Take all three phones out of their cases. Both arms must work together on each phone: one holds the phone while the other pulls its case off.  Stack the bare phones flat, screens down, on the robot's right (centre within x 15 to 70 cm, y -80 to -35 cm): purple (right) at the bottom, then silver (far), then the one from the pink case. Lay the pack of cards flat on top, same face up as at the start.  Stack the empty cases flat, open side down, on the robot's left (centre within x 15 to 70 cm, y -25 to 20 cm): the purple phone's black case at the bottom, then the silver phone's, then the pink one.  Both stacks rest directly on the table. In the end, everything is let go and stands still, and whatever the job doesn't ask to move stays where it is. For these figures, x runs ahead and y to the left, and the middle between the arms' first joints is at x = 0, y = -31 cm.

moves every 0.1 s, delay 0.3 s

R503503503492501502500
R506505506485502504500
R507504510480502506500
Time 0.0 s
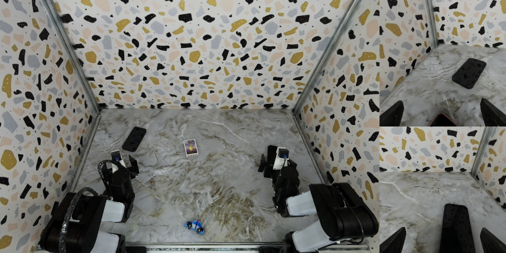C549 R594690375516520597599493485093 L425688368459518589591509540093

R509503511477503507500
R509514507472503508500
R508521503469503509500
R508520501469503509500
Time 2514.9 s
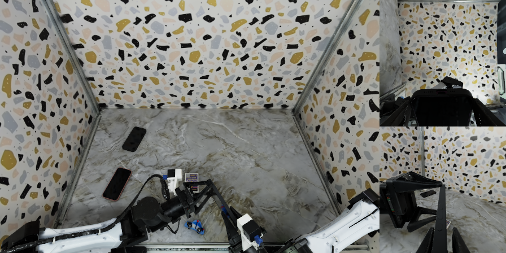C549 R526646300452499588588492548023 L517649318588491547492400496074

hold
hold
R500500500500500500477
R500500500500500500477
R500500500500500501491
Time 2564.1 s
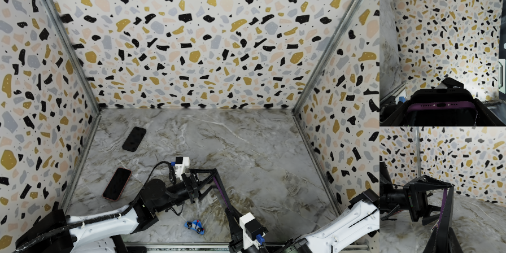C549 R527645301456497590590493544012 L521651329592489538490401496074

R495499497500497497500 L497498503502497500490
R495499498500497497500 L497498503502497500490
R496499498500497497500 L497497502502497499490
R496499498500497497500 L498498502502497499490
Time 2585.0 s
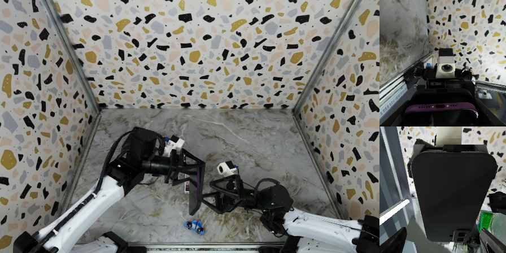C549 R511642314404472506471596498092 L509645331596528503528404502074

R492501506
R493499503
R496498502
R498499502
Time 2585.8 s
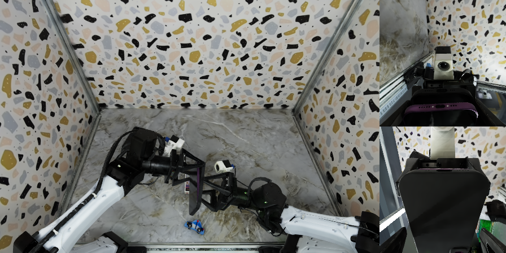C549 R507643318404475514474597497092 L509645331596528503528404502074

hold
hold
hold
R500497500
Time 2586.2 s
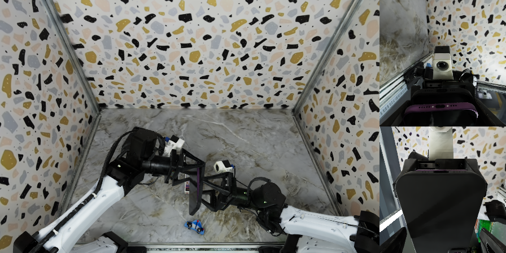C549 R507644318404475514475597497092 L509645331596528503528404502074

R499495500
R499496500
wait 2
R500502499
R500502499
R500502499
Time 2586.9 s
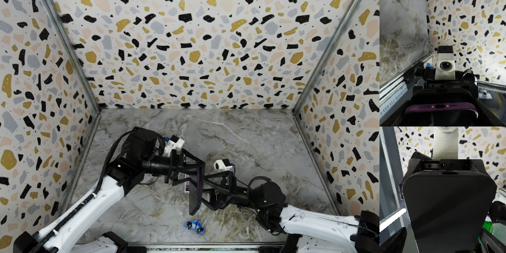C549 R507642318404474514474596498092 L509645331596528503528404502074

hold
hold
hold
hold
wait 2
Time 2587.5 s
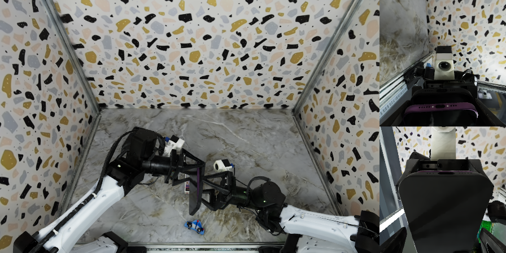C549 R507643318404475514474597497092 L509645331596528503528404502074

R501499500500500500495
R501500500500500500495
R501500500500500500494
R500501500500500500494
R500501500500500500494
R500501500500500500494
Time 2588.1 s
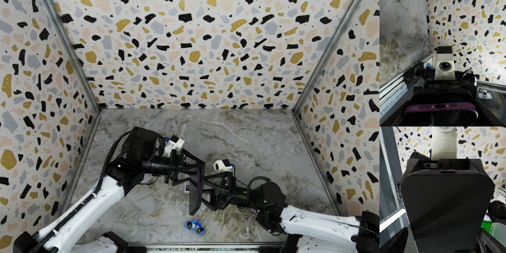C549 R507643318404475514474597497087 L509645331596528503528404502074

R500501500500500500494
R500500500500500500494
R501499500500500501494
R501499500500500501494
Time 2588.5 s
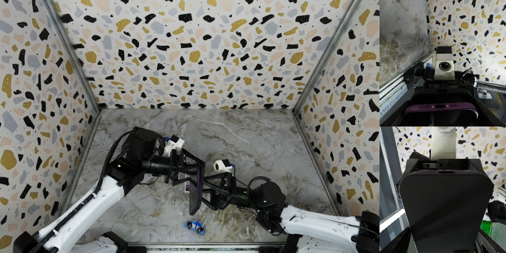C549 R507643318404475514475597497080 L509645331596528503528404502074

R501498500500500501494
R501498500500500501495
R501498500500500501495
R501498500500500501507
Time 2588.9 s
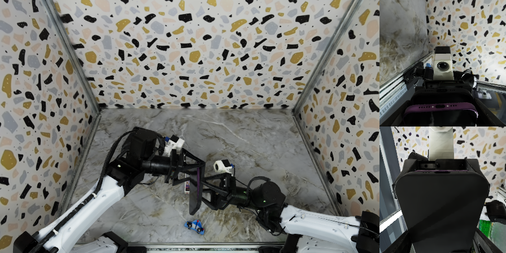C549 R507643318404476514475597497074 L509645331596528503528404502074

hold
hold
hold
hold
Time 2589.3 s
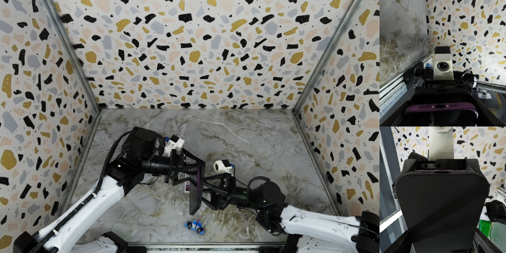C549 R507643318404476514475597497074 L509645331596528503528404502074

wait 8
R500498499501500501490
hold
hold
hold
hold
hold
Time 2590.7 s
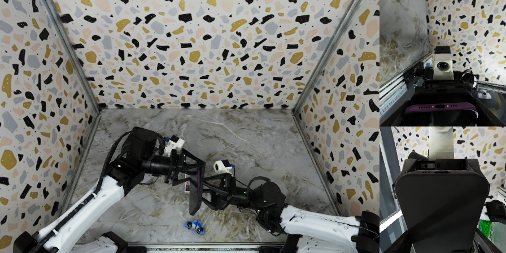C549 R507643318404476514475597497074 L509645331596528503528404503074

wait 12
L500500500500500500514
L500500500500500500506
hold
R499502501
hold
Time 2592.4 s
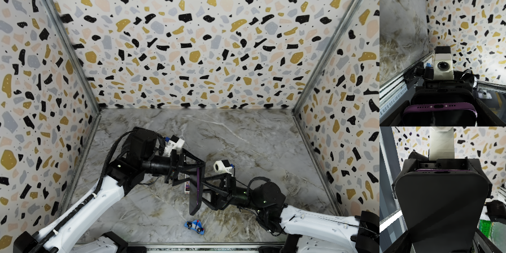C549 R507643318404475514474597497074 L509645331596528503528404502080

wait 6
L498500500
L496499500
L494499500
L494497500
L495496500
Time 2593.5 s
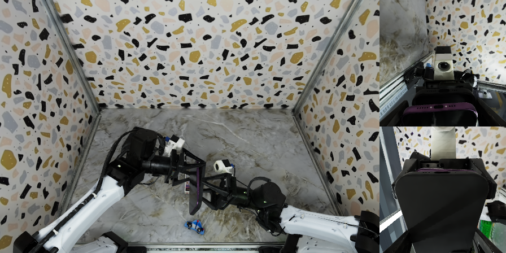C549 R507643318404475514474597497074 L509645331596528503528404502080

R501498499 L496496500
R501497499 L497495500
R501497499 L498495501
R501497499 L498495501
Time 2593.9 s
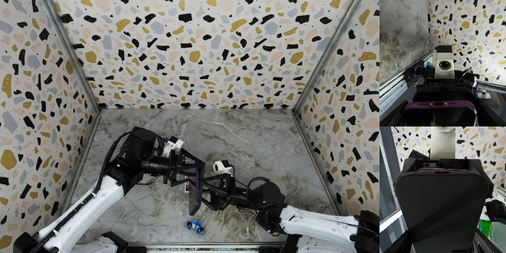C549 R506644318404476514475597496074 L508646331596529502529404504080

R501497499 L498495501
R501497499 L499495501
L500494500503500499500
L501493500503500498500
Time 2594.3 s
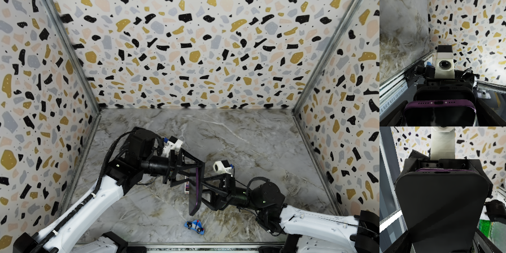C549 R506644318404476514475597497074 L507646331596529502529404505080

L501493501503500498500
L501494501
L502496502
R499502500 L502496502
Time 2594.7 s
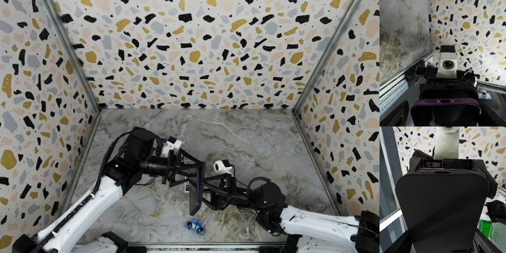C549 R507643318404475513474597498074 L506646331596529502529404505080

R499502500 L501496501
R499502501 L501498501
R500502501
R500502501
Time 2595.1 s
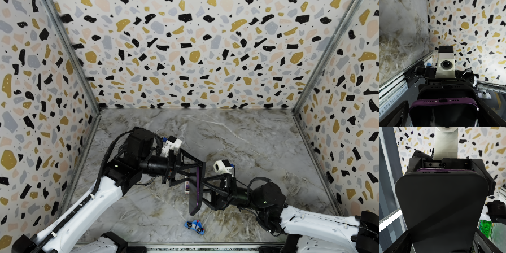C549 R507643318404474513474597498074 L507645331596528503528404503080

hold
hold
hold
L500500500499500500495
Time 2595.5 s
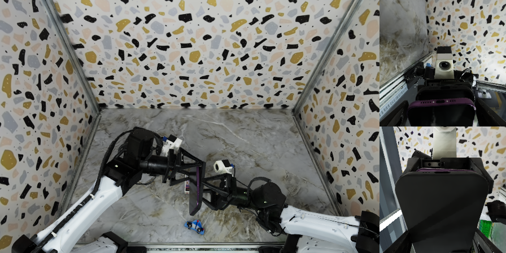C549 R507643318404474513474597498074 L507644331596528503528404502080

L500500500500500500495
L500500500500500500494
L500500500500500500494
L500500500500500500494
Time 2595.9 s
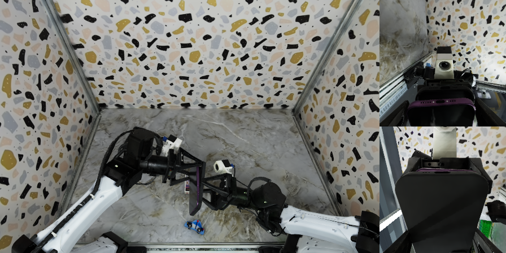C549 R507643318404474513474597498074 L507644331596528503528404503077

R499502500 L500500500500500500494
R499502500 L500500500500500500495
R499502500 L500500500500500500495
L500500500500500500507
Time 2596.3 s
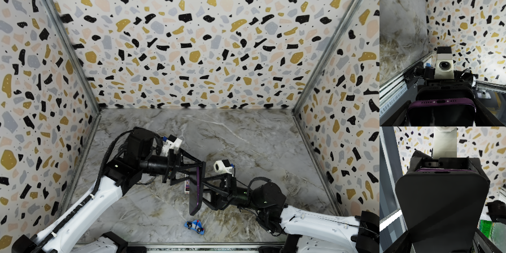C549 R507642318404474513474596498074 L507644331596528503528404503072

R499502500
R499502500
hold
hold
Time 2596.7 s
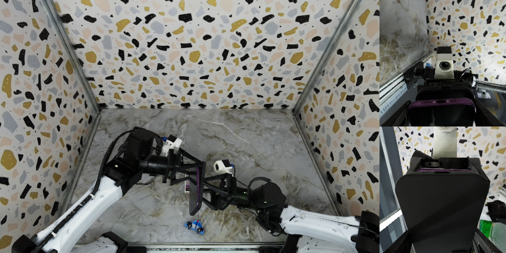C549 R507642318404474513474596498074 L507644331596528503528404503072

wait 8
L500500500500500500490
hold
hold
hold
hold
hold
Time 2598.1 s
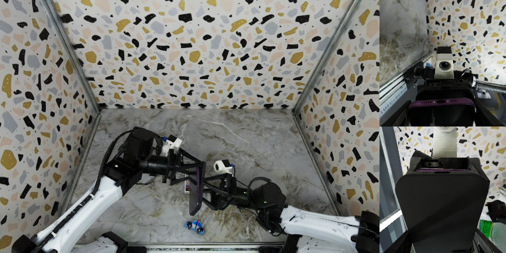C549 R507642318404474513474596498074 L507644331596528503528404503072

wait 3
R503502500
R505503500
R508503498
R510504497
R517506496
R522508495
R524509494
R516510493
R512513492499497498490
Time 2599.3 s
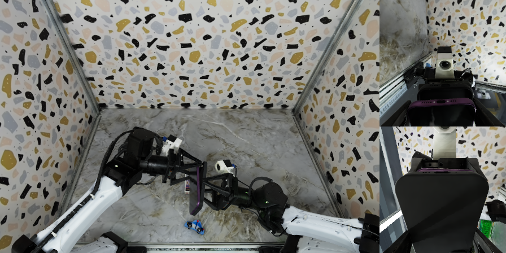C549 R509642318404475514474596497074 L507644332596528504528404503072

R510514493499497497490
R512515493499497497490
R512515493499497497490
R512516493498497497490
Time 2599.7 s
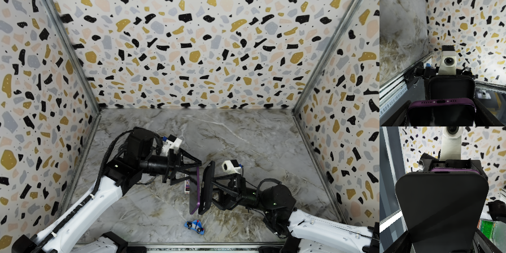C549 R514642318405472515472596499074 L507644332596528504528404503072

R511516493498497497490
R509516493498497497490
R506515493499497497490
R504515494499497497490
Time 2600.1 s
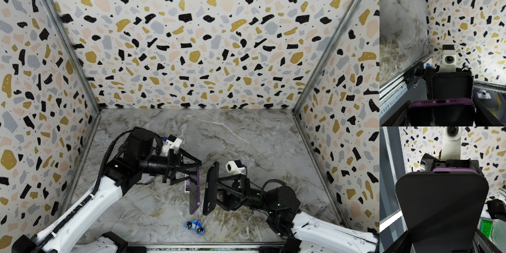C549 R517642317405472515472596499074 L507644332596528504528404503072

R503514494499498497490
R503514495498498497490
R503514495498498498490
R502511496
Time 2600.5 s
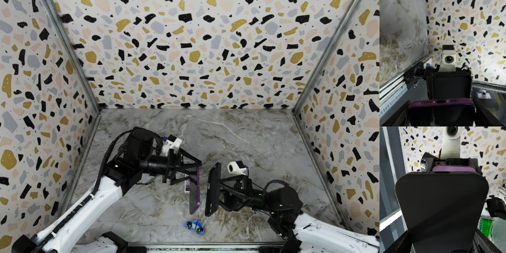C549 R518642317405472514472596499074 L507644332596528504528404503072

R501506498
hold
R501498499
R500498500
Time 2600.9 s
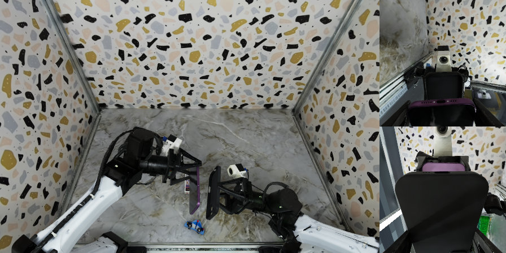C549 R519646316404475513474597496074 L507644332596528504528404503072

R500498500
hold
hold
hold
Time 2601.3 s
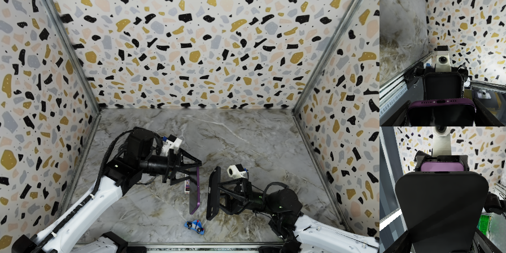C549 R519646316404475513474597496074 L507644332596528503528404503072

hold
hold
L490500511500495500490
L480500523500490500490
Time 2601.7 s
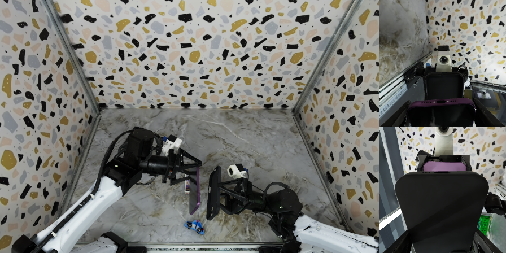C549 R519646316404474513473596497074 L507644331596528503528404503072

L480500524500489500490
L477500525500488500490
L475500526500487500490
L477500523500489500490
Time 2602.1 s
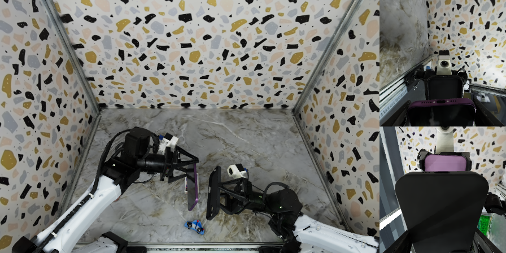C549 R519646316404474513474596497074 L503644336596527509527404505072

L474500524500488500490
L473500524500487500490
L476500521500489500490
L473500521500488500490
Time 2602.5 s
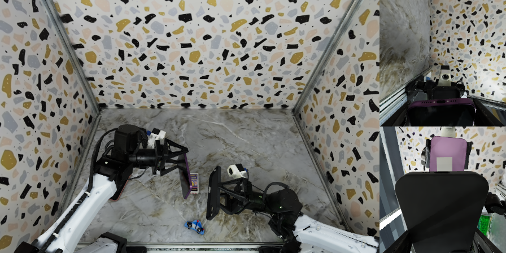C549 R519646316404474513474596497074 L496644344594527521526404508072

L469500522500487500490
L473500519500488500490
R489501511499502495490 L475500516500489500490
R478501521497504490490 L476500514500490500490
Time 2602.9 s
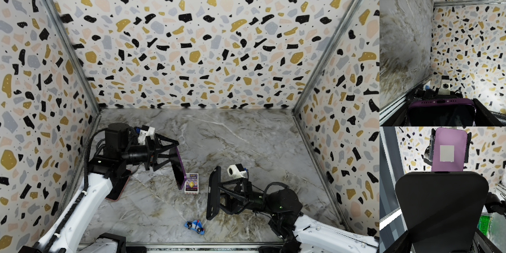C549 R519646316404474513474596497074 L487644350591527533524404512072

R469500530496505487490 L472500516500488500490
R476494524498504490490 L478500512500491500490
R475500523498504489490 L478500511500491500490
R472505524498504486490 L474500512500490500490
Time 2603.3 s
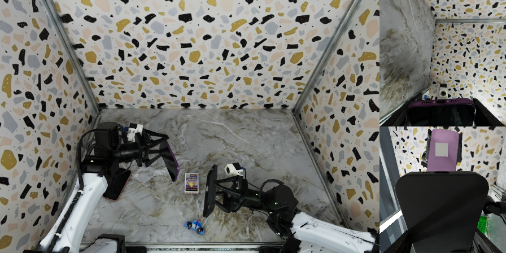C549 R515648319403480515479598494074 L479644356586527543523404514072

R467506527497504484490 L469500514500488500490
R466507528498504482490 L466501513500487500490
R466511527498504481490 L465501512500487500490
R470512523498503482490 L468501510500488500490
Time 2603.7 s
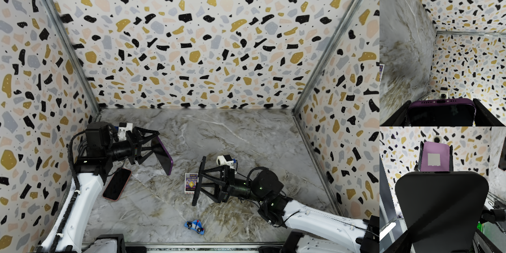C549 R507648328402493520490599490074 L471644360581527552521404517072

R471517521498503480490 L465501509500487500490
R471520521499502478490 L462501509500486500490
R476516516500501481490 L467501507500488500490
R477519515499500480490 L466501506500488500490
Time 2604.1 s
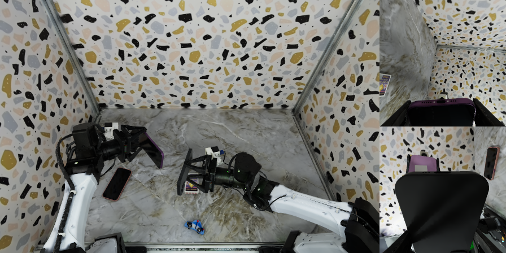C549 R496652336403510523507599486074 L460644364573526563518404519072

R478523514499500478490 L463501505500487500490
R481517511499499482490 L468501504500488500490
R483521508500498480490 L466501502499488500490
R485525506500498478490 L463501501499487500490
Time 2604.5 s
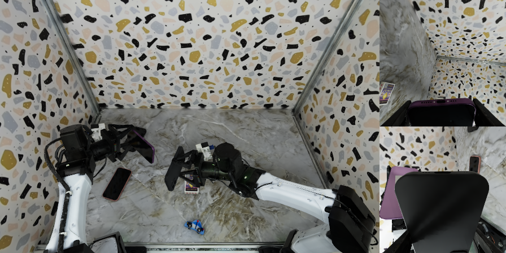C549 R488658343407529525525595483074 L448644366564526572515404522072

R486519504500497482490 L467501500499488500490
R488522502500496480490 L464501499500487501490
R490525501499496478490 L462501498500487501490
R491519501500496482490 L467501498500488501490
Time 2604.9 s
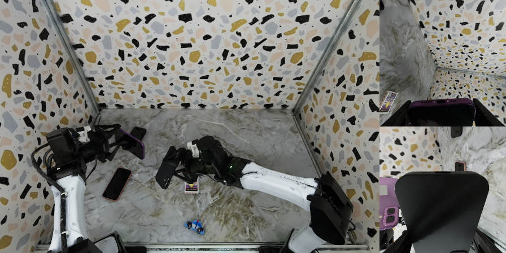C549 R481665347414546524543589482074 L437644366554526580511404524072

R493522499500495480490 L465501496500487500490
R497527497499494478490 L463501495500486500490
R496520498499495481490 L467501495500488500490
R499525494499494479490 L479501497500492501490
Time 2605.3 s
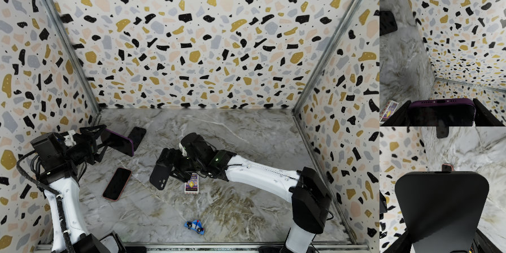C549 R477672349423561521558580483074 L426644366543526586508404525072

R502528492498493476490 L492501500500497501490
R502531491498491474490 L496501501
R506534488497490472490 L497501501
R513535485497489470490 L497501501
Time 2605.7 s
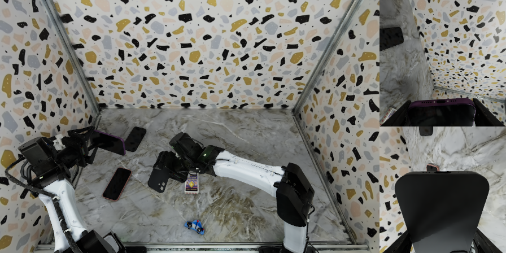C549 R474679350435573518572568485074 L417644364534526590505404526072

R517534483496488470490 L497501501
R521532482496487470490 L497501501
R525530480496487469490 L497501501
R529529478495487469490 L498501501
